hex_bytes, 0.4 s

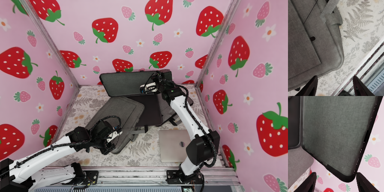R 53 552 567, -29 46 84, -21 -89 41, 69. L -204 730 240, 26 94 20, 62 0 -79, 60. Camera 879, -2 78 63, 100 2 0

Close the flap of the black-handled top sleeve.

77E93DA0D7D780E8023E680080080080080080058A
